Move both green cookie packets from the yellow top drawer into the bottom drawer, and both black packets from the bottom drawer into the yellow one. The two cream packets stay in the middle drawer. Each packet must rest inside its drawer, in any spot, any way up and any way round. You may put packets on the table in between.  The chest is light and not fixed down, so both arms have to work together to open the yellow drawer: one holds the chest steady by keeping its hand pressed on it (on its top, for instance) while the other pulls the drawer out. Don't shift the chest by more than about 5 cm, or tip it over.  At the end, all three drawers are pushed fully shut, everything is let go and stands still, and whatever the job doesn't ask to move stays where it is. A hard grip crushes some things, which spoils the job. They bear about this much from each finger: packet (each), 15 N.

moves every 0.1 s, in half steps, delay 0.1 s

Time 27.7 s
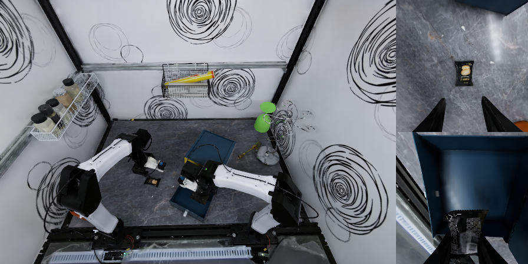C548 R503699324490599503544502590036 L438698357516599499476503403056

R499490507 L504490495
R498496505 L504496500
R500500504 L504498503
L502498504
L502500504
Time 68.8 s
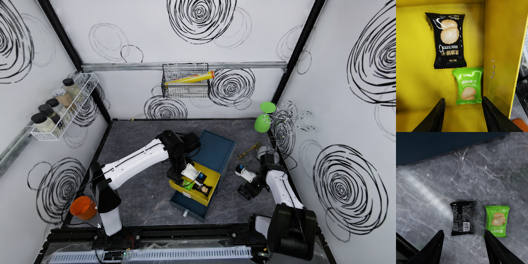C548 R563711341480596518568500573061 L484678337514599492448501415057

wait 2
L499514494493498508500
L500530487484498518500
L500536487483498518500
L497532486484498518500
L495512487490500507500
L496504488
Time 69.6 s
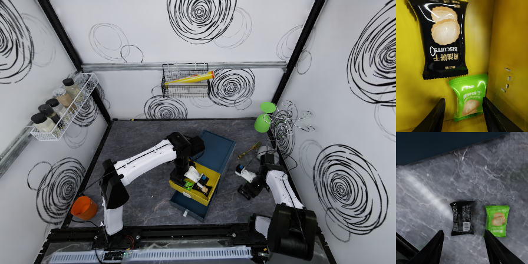C548 R563711341480596518568500573061 L484685336505599485450490414057

L497502490
L497504490
L504502498501500497500
L509502509507502492500
L515500519511502492500
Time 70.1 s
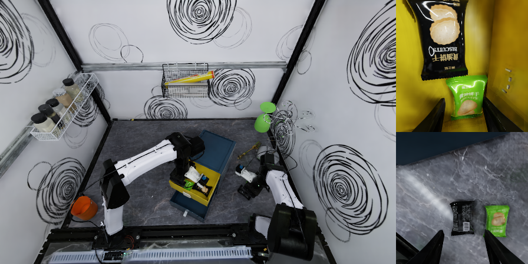C548 R563711341480596518568500573061 L484685336505599486450490414057

L519498526513502491500
L517498527512502493500
L517498527514502492500
L515496524514502492500
L513496520511502494500
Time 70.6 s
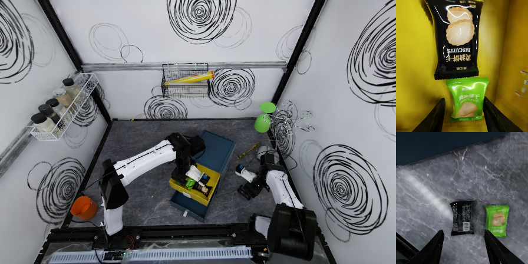C548 R563711341480596518568500573061 L487685340509599492450498414057

L505494509507502496500
L496494497505502497500
L493492490
L492492489
L492490489
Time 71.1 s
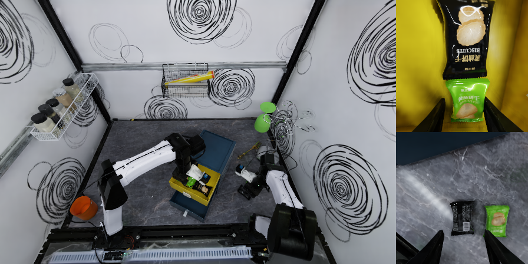C548 R563711341480596518568500573061 L487685341511599496450502414057

L492492489
L492490489
L493490488
L492490489
L493490490
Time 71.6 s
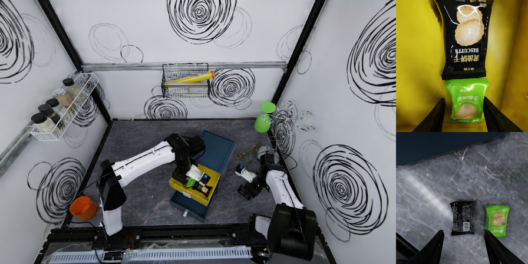C548 R563711341480596518568500573061 L487685340511599496449502414057

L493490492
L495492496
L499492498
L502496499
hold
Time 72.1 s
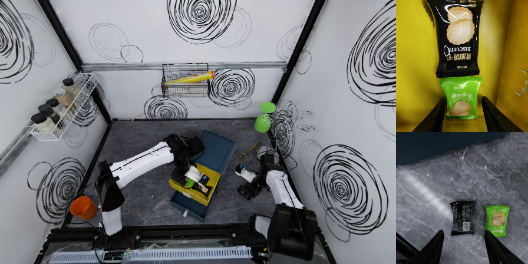C548 R563711341480596518568500573061 L486684339511599496449502414057

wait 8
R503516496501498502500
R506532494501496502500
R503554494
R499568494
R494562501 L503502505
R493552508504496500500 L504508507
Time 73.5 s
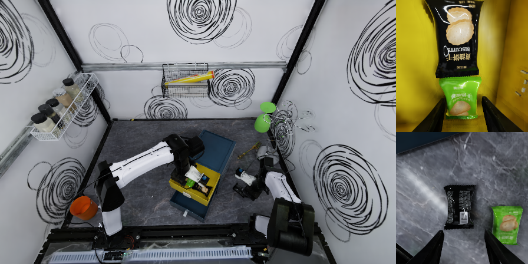C548 R564720339480597515568503574061 L486684339511599496449502414057

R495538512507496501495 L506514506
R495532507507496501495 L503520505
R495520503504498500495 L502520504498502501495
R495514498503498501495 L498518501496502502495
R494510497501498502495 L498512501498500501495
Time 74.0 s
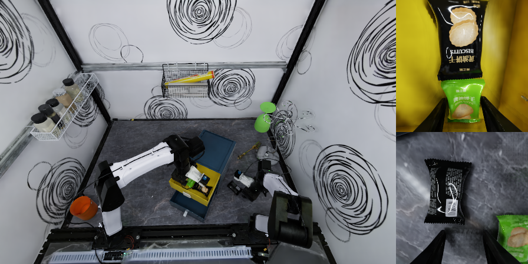C548 R564724341481596518567499574053 L487685340512599497449503414052

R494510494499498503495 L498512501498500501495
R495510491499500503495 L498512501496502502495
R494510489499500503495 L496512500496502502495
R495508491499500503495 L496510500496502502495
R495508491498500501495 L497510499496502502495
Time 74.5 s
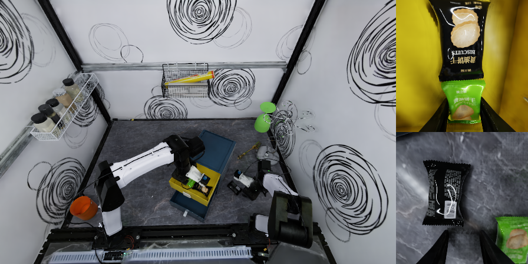C548 R564724341480596519567499574045 L487686340512599497449504414044

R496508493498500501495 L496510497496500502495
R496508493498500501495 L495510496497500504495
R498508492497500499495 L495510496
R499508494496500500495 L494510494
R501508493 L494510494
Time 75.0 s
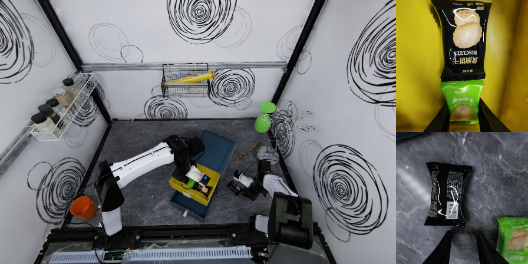C548 R563724341479596520567499575036 L488686340513599497449504414039

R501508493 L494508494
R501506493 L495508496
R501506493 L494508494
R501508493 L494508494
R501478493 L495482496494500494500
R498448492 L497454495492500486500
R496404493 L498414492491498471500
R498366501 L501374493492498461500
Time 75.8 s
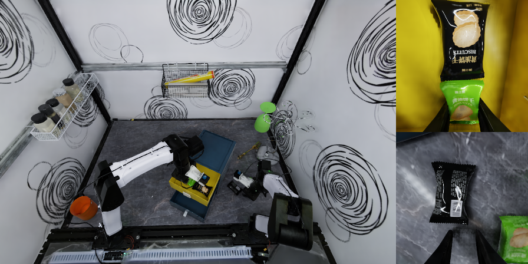C548 R563717341479596519566500575035 L487683339517598491450501414039

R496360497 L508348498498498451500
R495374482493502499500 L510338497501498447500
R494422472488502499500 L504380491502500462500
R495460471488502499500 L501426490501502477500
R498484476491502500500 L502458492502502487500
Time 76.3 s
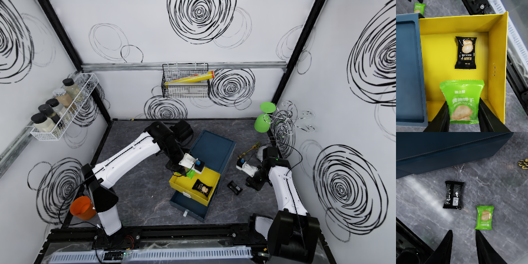C548 R562700342479596520566499575035 L488666339537592489452509413039

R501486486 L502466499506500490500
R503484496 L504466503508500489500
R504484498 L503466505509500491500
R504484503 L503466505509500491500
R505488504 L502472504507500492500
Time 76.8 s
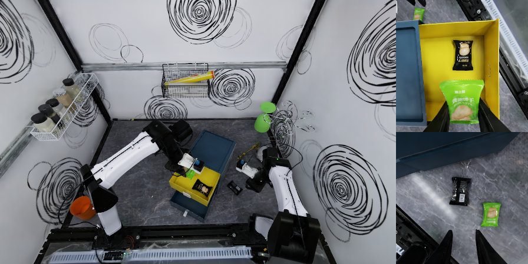C548 R562699340479596517566501575035 L488664339538592489452509413039

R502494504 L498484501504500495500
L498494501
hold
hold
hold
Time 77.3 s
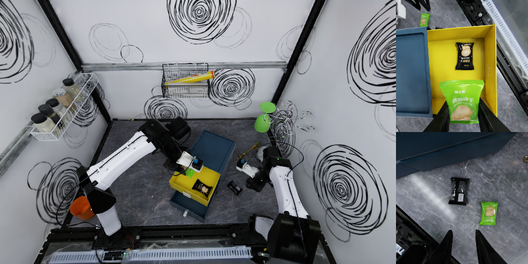C548 R562698340479596518566500575035 L488661339540591491452512413039

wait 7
R494516501505502504529
R487534505510504510529
R480552504516506516516
R473556505516506521500
R474546512519506522500
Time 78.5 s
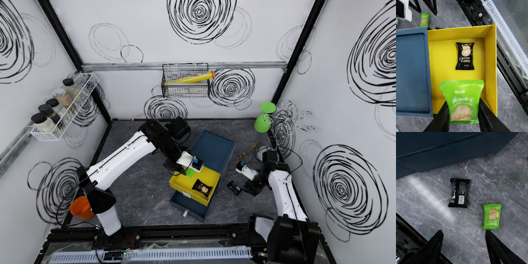C548 R560704339476595522568500573064 L488661339540591491452512413039

R476534518518506520500
R480524518516504516500
R483520514512502514500
R483518511512502514500
R483520507509502513500
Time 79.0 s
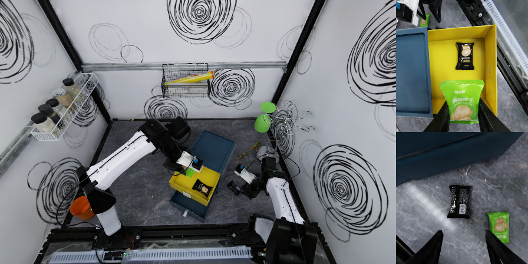C548 R558709341471591531570499571064 L488661339540591491452512413039

R484522504509502513500
R484522504509502513500
R484520504509502513500
R486514503506502511500
R488508504505500509500
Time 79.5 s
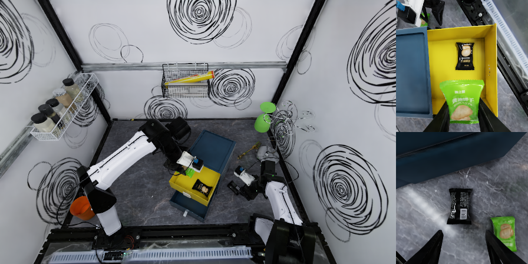C548 R557712341468589534572499570064 L488662339540591490452512413039

R489506501504500507500
R490506499502500508500
R489508497502500508500
R489508497499498507500
R492506498501498506500
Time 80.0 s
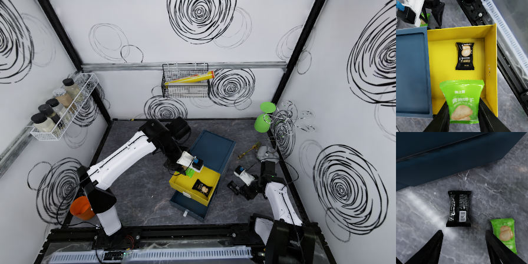C548 R556713342467588535572499570064 L488662339540591490452512413039

R496502500
R497502499
hold
hold
hold
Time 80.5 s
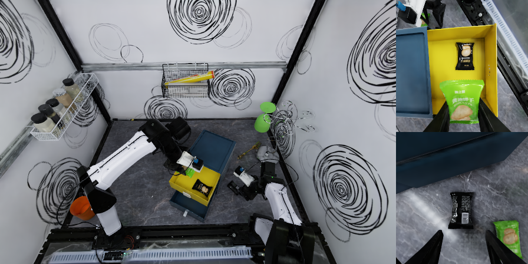C548 R556713342465587536572500570064 L488662339540591490452512413039

hold
R490512510499496498500
R480524522499494498500
R477538528
R481550528
R490548528503504496500
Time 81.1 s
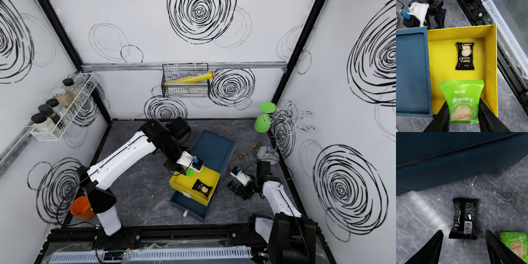C548 R551720343462587531568504573064 L488662339540591490452512413039

R495540532506506494500
R503528530508506493495
R506522524506506494495
R510512518506506494495
R507510508502504495495
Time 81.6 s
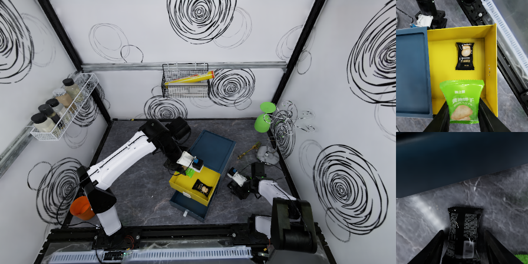C548 R550724347462586535568501573057 L488662339540591490452512413039

R506510499499504494495
R507510496497504495495
R507510496494504494495
R506510494494504494495
R505510493494504494495
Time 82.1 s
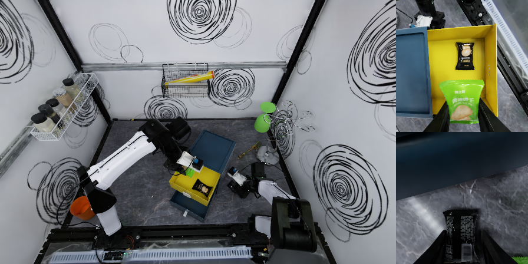C548 R550724348463585536569499572049 L488662339540591490452512413039

R504508491494502497495
R504508491494502497495
R504508491495502498495
R504508491495500498495
R504508491495500498495
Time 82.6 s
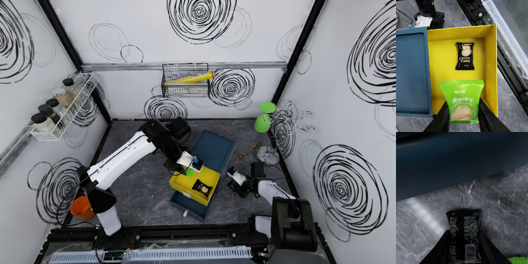C548 R550724349463586537570499572040 L488662339540591490452512413039

R504506491496500497495
R503504494496500497495
R503506494
R502506492
R503506494
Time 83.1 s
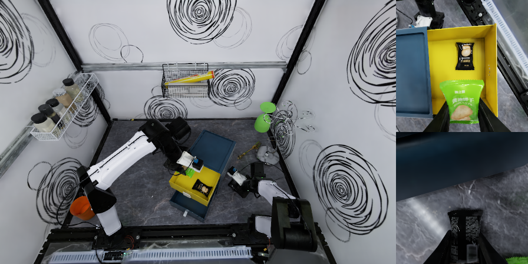C548 R550724349463586536570499572036 L488662339540591490452512413039

R503504494
R514474483
R524444473494500494500
R534404459492500493500
R537368467500496496500
R534358470502492499500
R528370460497490499500
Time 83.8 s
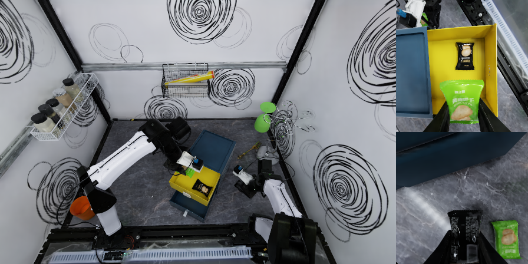C548 R560706342472590532573499568036 L488662339540591490452512413039

R508416464496488502500
R494452476500488504500
R485476490506490506500
R489476506510492506500
R492474515515494503500
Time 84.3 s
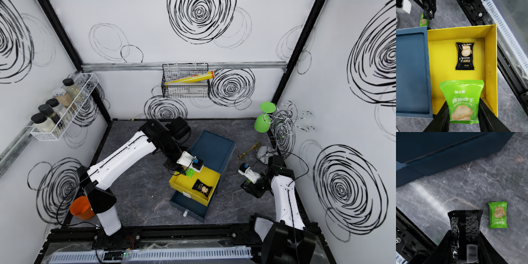C548 R561701336471593524571504570036 L488662339540591490452512413039

R494474522518494504500
R494474523518496504500
R495478521514498504500
R494486515509498504500
R497494511506500503500
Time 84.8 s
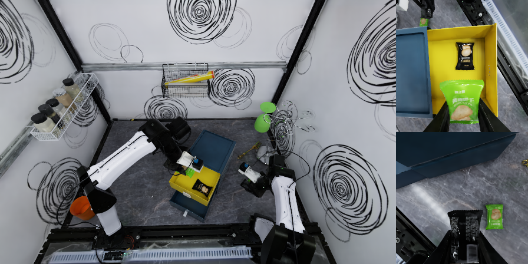C548 R560698338469591529570501572036 L488662339540591491452512413039

R498498505
hold
hold
hold
hold
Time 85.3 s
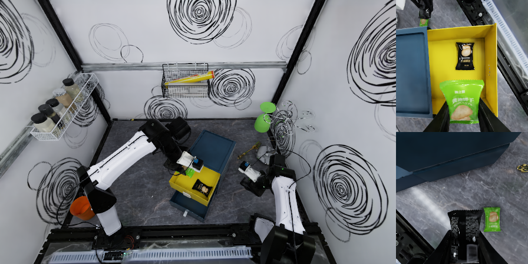C548 R560698339468590531570500572036 L488662339540591491452512413039

hold
R501504497
hold
R501504497
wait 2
R503476496 L474498512504500498500
R504448495 L447496524507500496500
R499420489500498500500 L421496531511500494500
R489406483500494500500 L413486529513502491500
R479410470496492502500 L419478523517506489500
R462422459496488505500 L425482520515508490500
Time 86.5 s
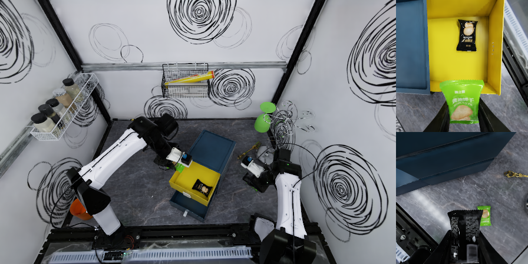C548 R561684339470589533570497571036 L473662347540591497456516412039

R448430451494484506500 L426492519511508492500
R437436446495484507500 L426500519508506493500
R431442444495486507500 L431512515503502501500
R429448445495488507500 L436522507498498505500
R429452445495490507500 L438530504495494512500
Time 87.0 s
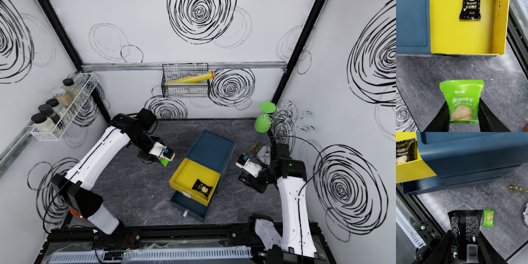C548 R548671331463588531558496581036 L458664354540592502459520411039

R436452448497494506500 L438538504492490515500
R441456454496498505500 L439540506493486520500
R444456460498500501500 L439546506489484522500
R438462479500506500500 L443558508488482525500
R434466499502510499500 L442572511486482525500
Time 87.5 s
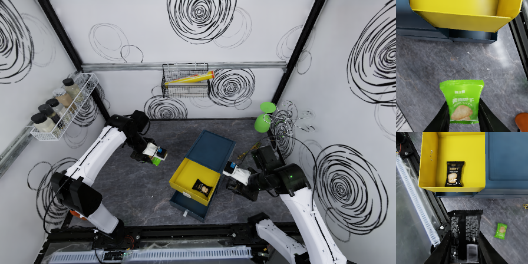C548 R533663318455586521542500591036 L446671357530595502465512407039

R431470519503516501500 L447580511486482524500
R425480547505522502500 L458586511490484519500
R422486562508522502500 L471588509493488513500
R420488571509520504500 L481592506494490510500
R415484571512516505500 L490582507497494506500
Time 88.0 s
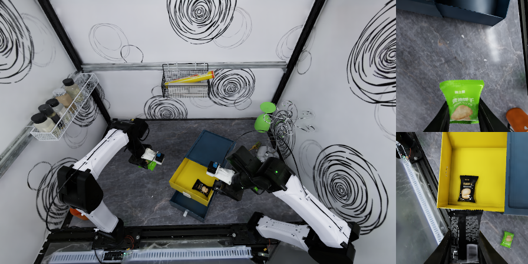C548 R519663321458589518543502590036 L438687358519598495472501404039

R412482568513512507500 L495570507500494504500
R411480566514510509500 L498560505
R411482566514510509500 L499540503
R415478562514508509500 L499524503
R421480556512506509500 L501510502
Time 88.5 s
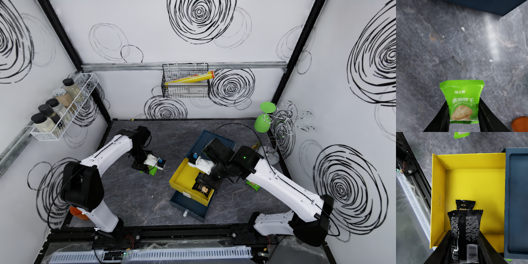C548 R501665332460590518546502589036 L438697360517598497473501404039

R434482550511506508500 L500508496
R455480535511506508500 L498510492
R462480530513506507500 L497510490
R465480528512506505500 L497508490
R463482529510506506500 L498504492
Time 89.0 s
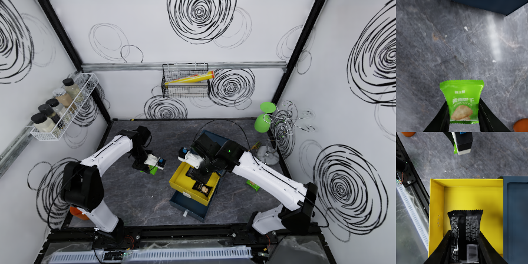C548 R495665336459589519546502589036 L438698360517598496474501403039

R464484531509504504500 L500502496
R470486528509504504500
R470484525509504504500
R472484524510504506500
R471484522509504504500
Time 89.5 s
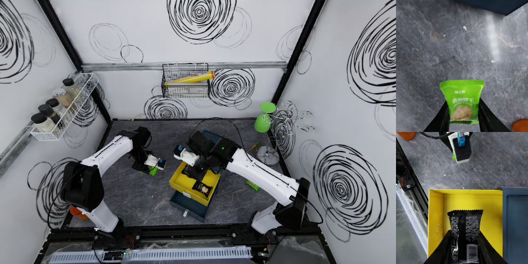C548 R491665338459589519546502589036 L438698359517598496475500403039

R473484521509504504500
R478482519509504504500
R484484516509504504500
R487484514509504504500
R487484514509504504500
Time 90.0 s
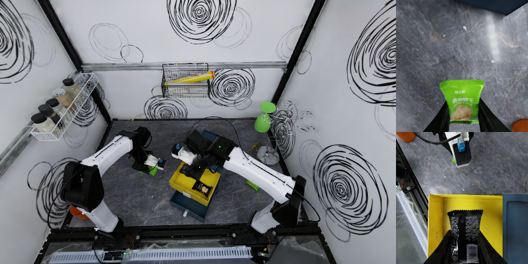C548 R489665339459589519546502589036 L438698359517598496475500403039

R487484514509504504500
R489486513509504504500
R492492511506504503500
R497496506
hold
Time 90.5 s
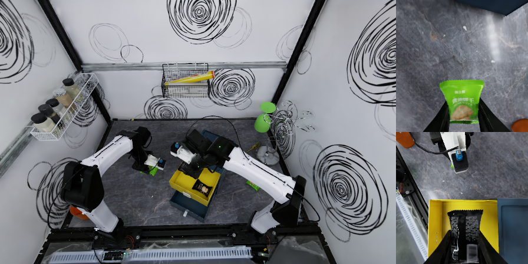C548 R488663341457587524548500588036 L438698359517598496475500403039

hold
hold
hold
R507530492504498498500
R512558484507500496500
R514556483506500494500
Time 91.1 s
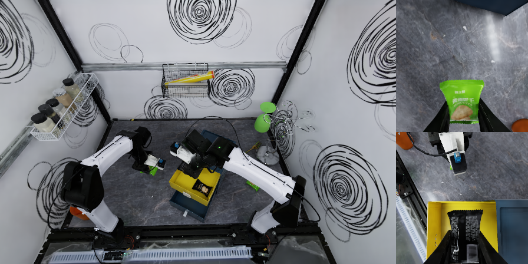C548 R488669339460588524548498588036 L438698359517598496475500403039

R509558491507500496500
R497556504510502501500
R501558502508502502500
R493554508505502502500
R484542516506502506500
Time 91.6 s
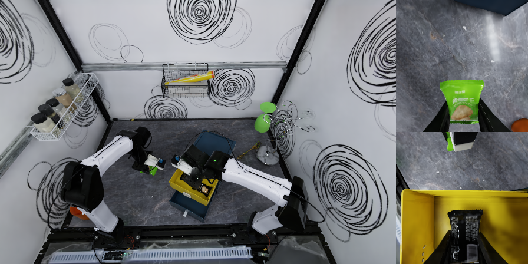C548 R489681338462589526547494588036 L438698359517598496475500403039

R485532515506502506500
R493532508
R500526504500500500520
R503518501500500500520
R506516499499500498512
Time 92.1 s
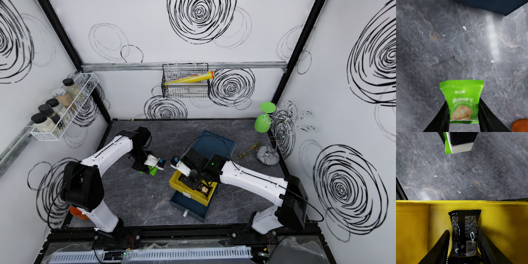C548 R486683340459586529548494588055 L438698359517598496475500403039

R508518498
R510518497
R512518496
R509490495493500492500
R504458498491500491500
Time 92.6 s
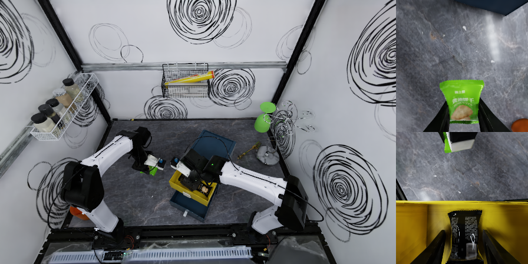C548 R487685340460587528548494588056 L438698359517598496475500403039

R499418498486500487500
R497392495482500484500
R508398489478500480500
R522416481474500478500
R532464476476500477500
